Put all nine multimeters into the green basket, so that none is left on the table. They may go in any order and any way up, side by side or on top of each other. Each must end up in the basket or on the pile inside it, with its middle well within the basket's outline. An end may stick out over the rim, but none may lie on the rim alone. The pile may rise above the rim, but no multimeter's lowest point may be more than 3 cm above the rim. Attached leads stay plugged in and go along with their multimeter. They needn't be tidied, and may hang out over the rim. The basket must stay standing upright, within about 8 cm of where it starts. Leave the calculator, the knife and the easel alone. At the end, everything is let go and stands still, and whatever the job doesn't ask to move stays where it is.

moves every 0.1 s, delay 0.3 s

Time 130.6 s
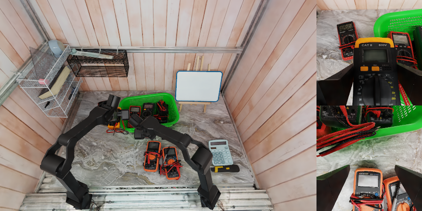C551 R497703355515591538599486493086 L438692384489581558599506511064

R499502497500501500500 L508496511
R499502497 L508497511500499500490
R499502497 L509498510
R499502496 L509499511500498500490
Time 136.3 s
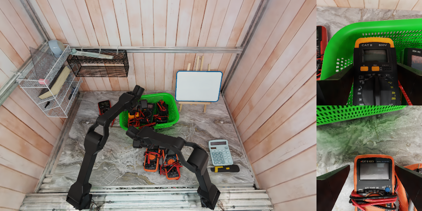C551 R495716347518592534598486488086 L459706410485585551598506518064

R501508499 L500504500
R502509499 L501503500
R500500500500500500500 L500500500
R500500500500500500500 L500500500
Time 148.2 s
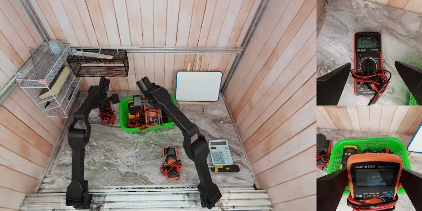C551 R492666390489577563599503514076 L412706414478590537593507537086

R501498508502500502490 L496503501499499499500
R501498505
R500499504 L498501500
R500500504 L497502500
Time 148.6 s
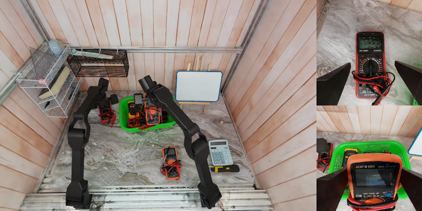C551 R492665393486575565599506515076 L410707414478591536592507538086

R501499505501499501490 L496503500
R501500504 L497503501
R500501504 L497502501
R500501504 L496502501
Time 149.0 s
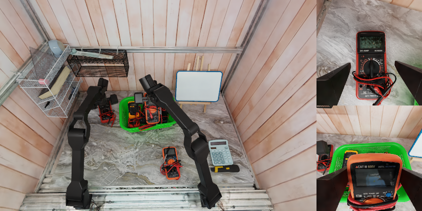C551 R492665394485575565599506515076 L409708414479591535592507538086

R500501504 L497503500499499500500
R500501504500499501490 L497503500
R501501504 L497503501
R501502504 L496503501
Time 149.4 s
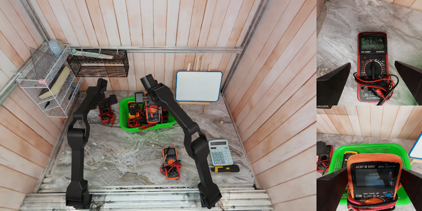C551 R492666396485574565599507516076 L408709414479591535592507538086

R500503504500500501490 L496503501
R500503504 L496503500
R500502504 L496502500
R500502504500499501490 L496503500499499500500
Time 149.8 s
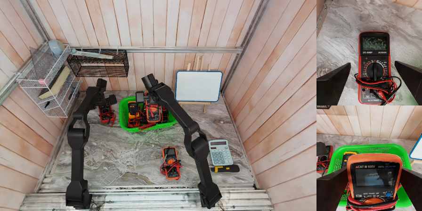C551 R493666398483574565598508516076 L407710415478591534592507539086

R501501504 L498501501
R501502504
R500501502
hold
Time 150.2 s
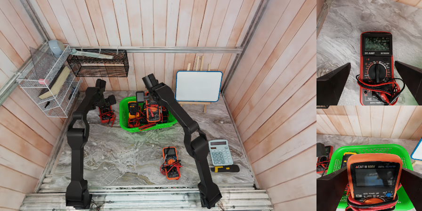C551 R493668399482574564598509517076 L405711415478592534592507540086

hold
hold
hold
R499505502 L501505501501501500500
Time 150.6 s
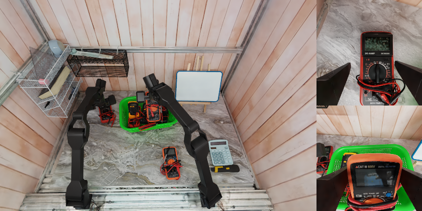C551 R493668399482574565598509517076 L405711415478592534592507540086

R499510504499499500490 L502510503503501500500
R499512505 L504514503
R498513505498500500490 L504513503502501499500
R498514505 L504510502
R498512505 L503510501
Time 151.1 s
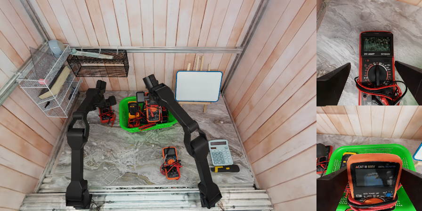C551 R493670400481574564598509518076 L406714416478591536592507539086

R498513504499500500490 L502506501
R498512505 L501506500
R498513504498499500490 L500505500
R498513505 L500504500
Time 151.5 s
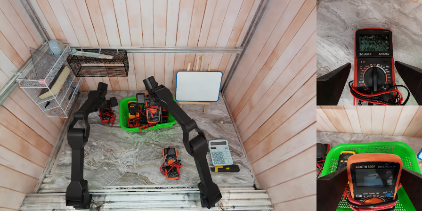C551 R492676402482576563598509518076 L407718416479591537592505538086

R498514505 L500504499
R498515505499500499490 L500505499
R498515504498500499490 L500505500
R498514504 L499505499
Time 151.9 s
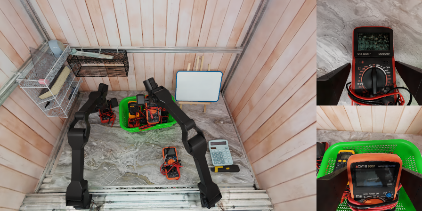C551 R491680404481576562598510518076 L407719416479590537592505538086

R498516504498500500490 L499505499
R498517504497500499490 L499505499
R498518503497499499490 L499504500
R498517503 L499505499
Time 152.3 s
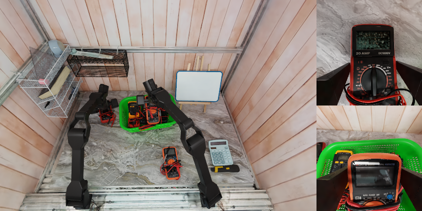C551 R491684406481576562598510517076 L408721416480591537592505538086

R499514501 L500503500
R498514500497499499490 L500503499
R498514501497499499490 L500503499
R498515501 L500503500
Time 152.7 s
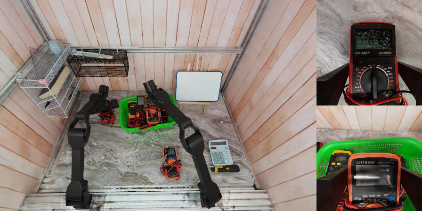C551 R490688408481577561598511517076 L407723416479590537592505538086

R498514500 L500503500
R499513500 L500504500
R499511499 L500505499
R498510499 L500505499
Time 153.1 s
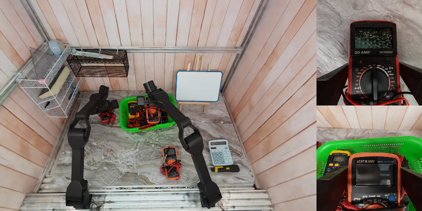C551 R490691409481577561598511517076 L407723416479591537592505538086

R498510499497499498490 L499502500
R499509499497500499490 L499501500
R499509499
R500510499
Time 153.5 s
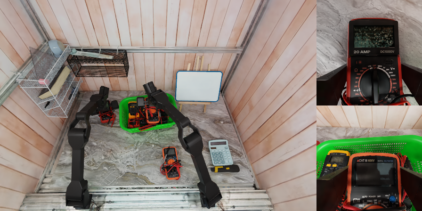C551 R490694410481578560598511517076 L407725416479591537592505538086

R499509499
R499509499
R499508500
R500509500
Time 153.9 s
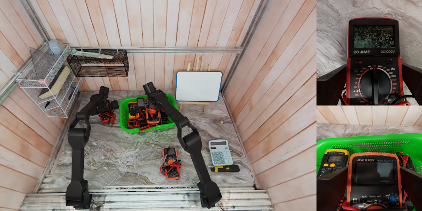C551 R490695410481579559598511517076 L407725416479591537592505538086

R500509500498499499490
R499508499
R499508500
R499509500
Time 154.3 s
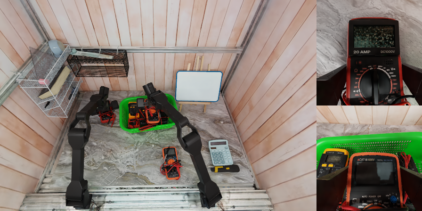C551 R489697410481579558598511517076 L407725416479591537592505538086

R498509500
R499509500
R499508499
R499507499
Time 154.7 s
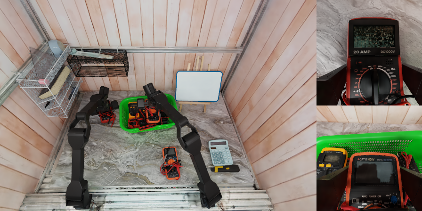C551 R490698411482580558598510517076 L407725416479591537592505538086

R498506498
R499506498
R499507498
R499506498
